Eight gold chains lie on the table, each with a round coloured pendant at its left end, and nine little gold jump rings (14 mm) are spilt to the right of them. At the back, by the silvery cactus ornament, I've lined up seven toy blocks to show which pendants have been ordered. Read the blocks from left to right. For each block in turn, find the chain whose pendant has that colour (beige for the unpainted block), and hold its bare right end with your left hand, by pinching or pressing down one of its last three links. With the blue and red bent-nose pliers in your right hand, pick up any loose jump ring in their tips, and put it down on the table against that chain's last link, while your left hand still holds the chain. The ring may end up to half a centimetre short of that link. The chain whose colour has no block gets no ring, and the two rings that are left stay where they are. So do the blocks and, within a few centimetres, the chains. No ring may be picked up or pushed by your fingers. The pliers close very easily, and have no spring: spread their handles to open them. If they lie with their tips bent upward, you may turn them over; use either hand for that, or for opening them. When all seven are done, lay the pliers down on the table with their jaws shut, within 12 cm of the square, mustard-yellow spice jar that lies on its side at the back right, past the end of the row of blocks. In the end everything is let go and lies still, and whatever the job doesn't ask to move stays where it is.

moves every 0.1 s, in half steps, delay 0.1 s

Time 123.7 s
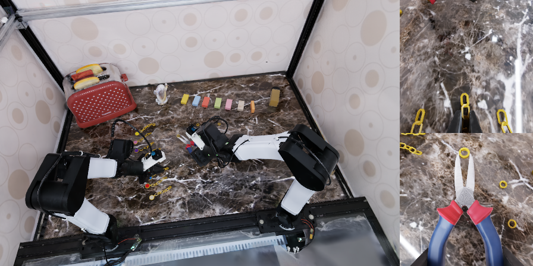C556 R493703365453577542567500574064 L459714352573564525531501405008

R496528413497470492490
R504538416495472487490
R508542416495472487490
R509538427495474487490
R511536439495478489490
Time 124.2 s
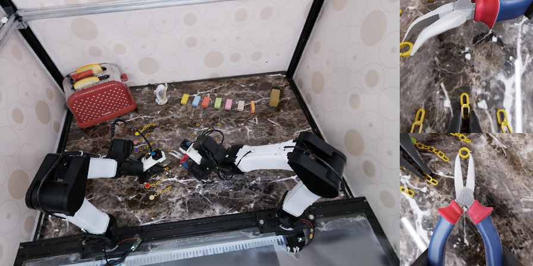C556 R489704350447578533553500585064 L459714352573564525531501405008

R514536449495482489490
R515534458497486490490
R516536470497488488490
R515536480495492487490
R514540486495494487490
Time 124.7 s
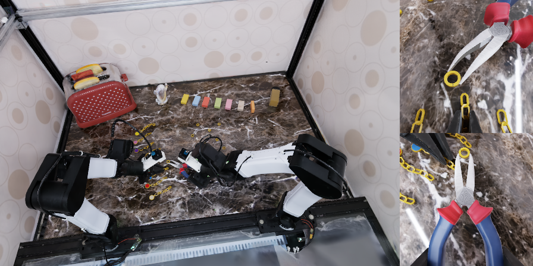C556 R489706343446580528547500588064 L459714352573564525531501405008

R514546488494494485490
R514550488494494483490
R514550488494494483490
R511540489495494487490
R509532489497496490490
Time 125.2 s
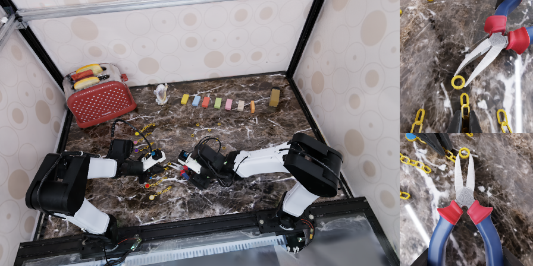C556 R489709343449582527546500589064 L459714352573564525531501405008

R509528491497496492490
R507526491497496492490
R509528491497496492490
R509528491497496490490
R509524491497496492490
R507516491499496494490
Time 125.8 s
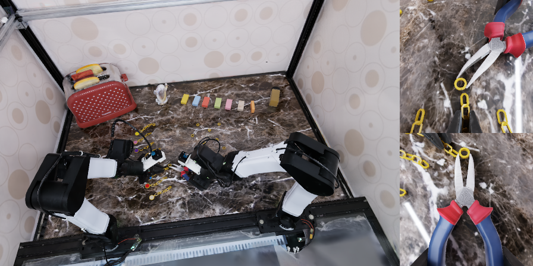C556 R490712343450583526546500589064 L459714352573564525531501405008

R505508495
R505506495
R506506497
R506506497
R506506497
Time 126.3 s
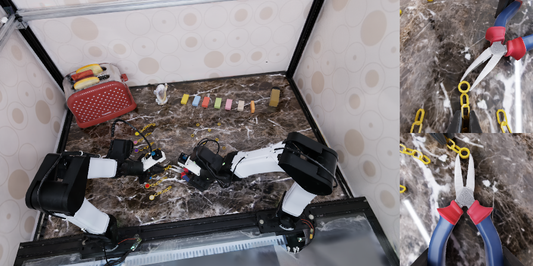C556 R490712342451584525544499590064 L459714351573564524531501405008

R506506497
R506506497
R506506497
R504506497
R504504498
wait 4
R500500500500500500514
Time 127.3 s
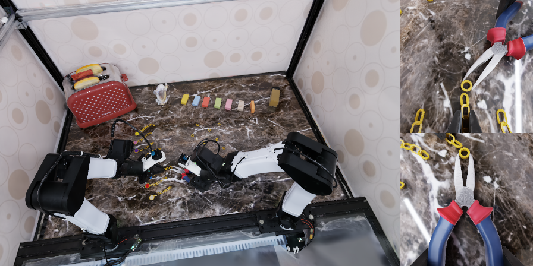C556 R490713342452584525544499590064 L459714351573564524531501405008

R500500500500500500513
R500500500500500500512
hold
hold
hold
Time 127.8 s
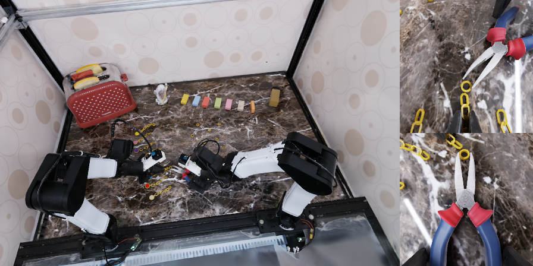C556 R490713342452584525544499590076 L459714351573564524531501405008

R494464503505500511500
R485428508510500521500
R483426508510500521490
R483438508508500517490
R491470507503500508460
R493482505502500504460
R496498503500500500460
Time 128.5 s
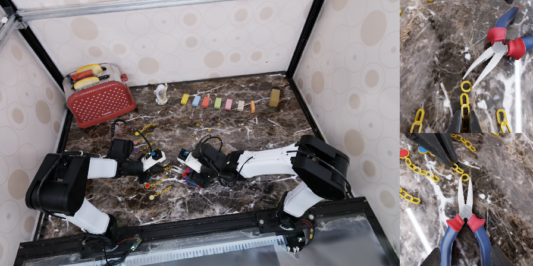C556 R488705342445579528544500590040 L459714351573564524531501405008

R500514504498502496479
R504534500495502489490
R508552499492502485500
R506548499494502485500
R504534500495502489500
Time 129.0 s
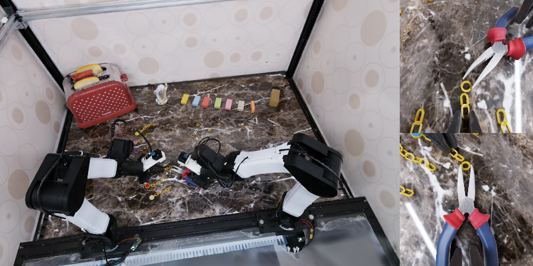C556 R489711342449583525544500590009 L459714351573564524531501405008

R500516502499502494509
R498508504498502498509
R497502506500502498516
R497500506500502500512
R495496505500500500515
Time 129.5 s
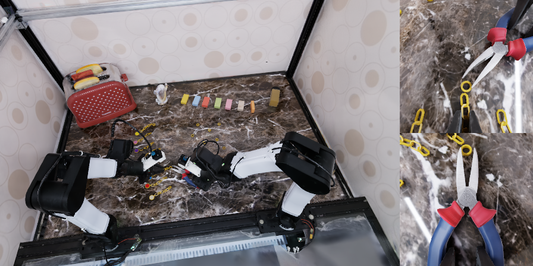C556 R490714341452585523544500590025 L459714351573564524531501405008

R495492505502502500509
R495490505502502502505
R493488505
R489460511507500511493
R482430516510500519493
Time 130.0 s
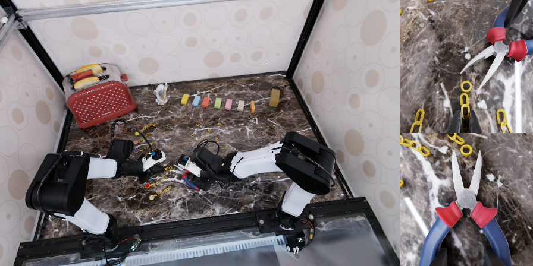C556 R490714341452585523544500590036 L459714351573564524531501405008

R485420522512494520500
R491426527512490518500
R500452534509484507511
R510472537508480501511
R512486534506476497506
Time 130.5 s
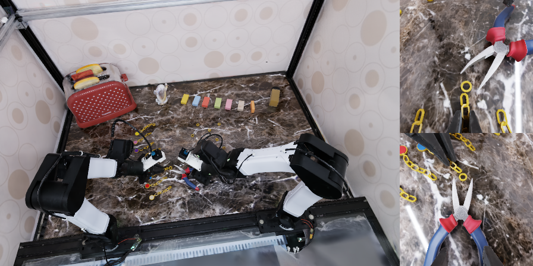C556 R489705345444579525540499592038 L459714351573564524531501405008

R511496527503474492500
R508514513499480490500
R505528505495484487500
R508536497492490487500
R508528499493494491500
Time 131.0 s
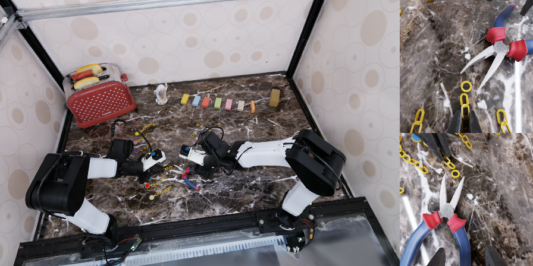C556 R491707349445581520529496596041 L459714351573564524531501405008

R506518503495498493500
R503512504495498495500
R503514504495500493500
R503516504495500493500
R503510504497500496500
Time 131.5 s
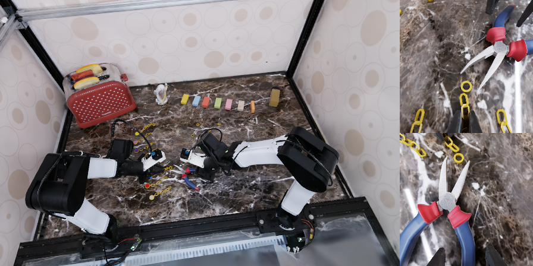C556 R492712348448584516527498596041 L459714351573564524531501405008

R503510504497500496500
R503510504497500496500
R503510504497500496500
R503506504
R501500506
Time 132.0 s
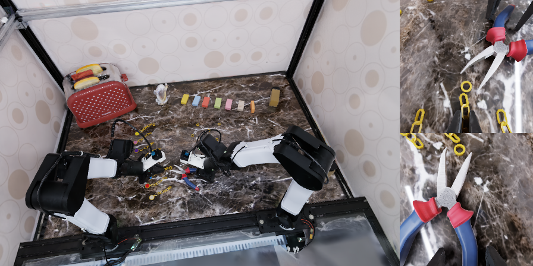C556 R493714348450585515527499596041 L459714351573564524531501405008

R501500506
R501498506
R501500506
R502500504
hold
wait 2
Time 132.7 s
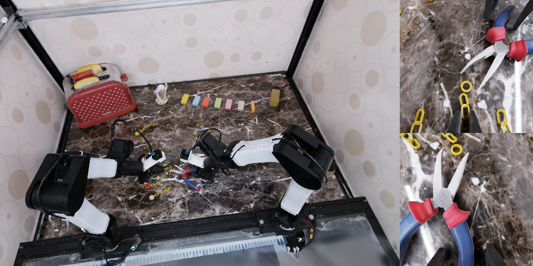C556 R493714349451586515527499596041 L459714351573564524531501405008

hold
hold
hold
R500498502500500500485
R498498502500500500485
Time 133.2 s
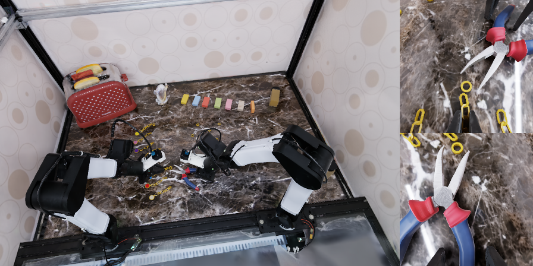C556 R493714348451586514527499596038 L459714351573564524531501405008

R498500500500500500492
R500500500
hold
hold
R500502498500500500485
R500502498500500500485
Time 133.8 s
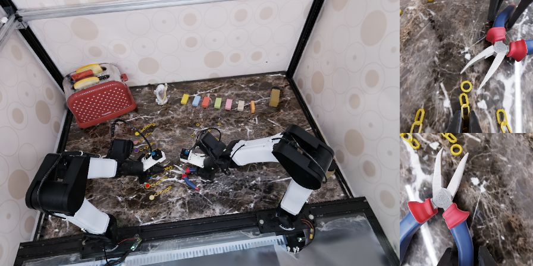C556 R493714349451586514527499596023 L459714351573564524531501405008

R500502498500500500492
hold
hold
hold
R500500500500500500487
R502500500500500500487
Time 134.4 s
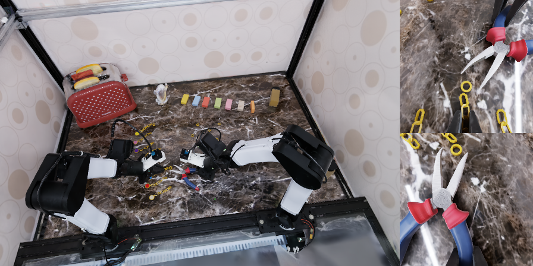C556 R493714349451586514527499596014 L459714351573564524531501405008

R498486502502500504487
R496472503505500509490
R491460505507500511490
R491448507508500513490
R489450507508500513490
R489456507508500513490
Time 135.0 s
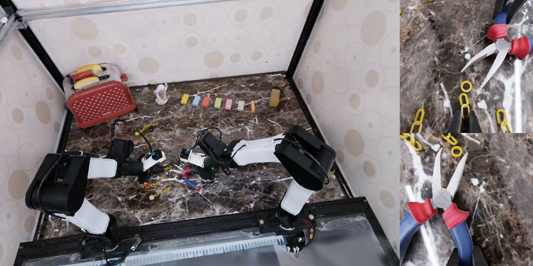C556 R493712349450585515527499596013 L459714351573564524531501405008

R491468507507500511490
R491472505505500509490
R491472505505500509490
R491472505505500509490
R491474505505500509490
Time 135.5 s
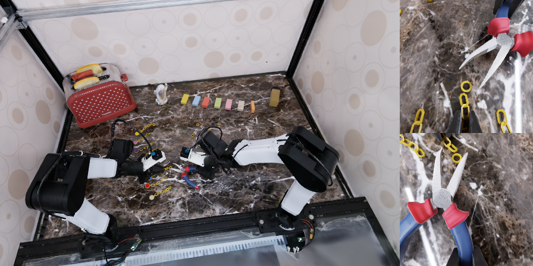C556 R492710349449584516527498596013 L459714351573564524531501405008

R493482505503500506490
R496492503
R496498502
R496498502
R496498502
R498498502
hold
